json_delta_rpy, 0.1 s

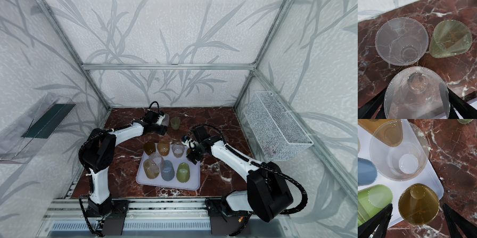R 269 -149 90, 22 28 -93, 81 -59 2, 94. L 468 68 71, 53 -27 -80, -44 -90 2, 83. Camera -48 -59 799, 64 0 -77, 0 -100 0

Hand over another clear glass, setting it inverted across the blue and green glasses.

{"right": {"position": {"x": -0.4, "y": 0.0, "z": 7.1}, "rotation": {"roll": 0.9, "pitch": 0.0, "yaw": -0.6}, "grip": 1.00}, "left": {"position": {"x": -1.2, "y": 0.1, "z": 2.2}, "rotation": {"roll": -1.3, "pitch": 0.4, "yaw": 0.1}, "grip": 0.73}}
